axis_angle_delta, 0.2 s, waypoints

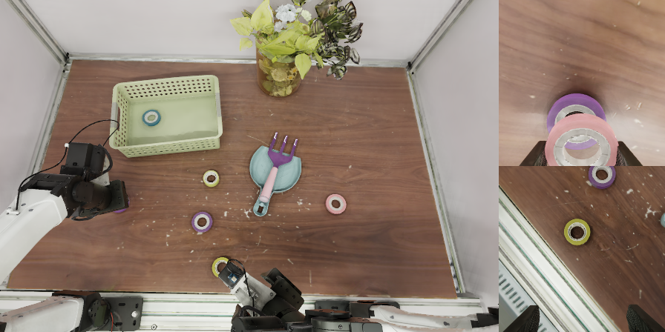R 52 -54 165, 32 37 -87, 77 -64 1, 66. L 263 302 43, 19 6 -98, 27 -96 -1, 51. Camera 67 -39 777, 38 0 -93, 2 -100 1

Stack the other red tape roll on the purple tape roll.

right position: 0.0 0.0 0.0; gripper: 6.5
left position: 0.2 0.2 -1.7; rotation: -0.91 0.17 0.37 0.8; gripper: 1.1
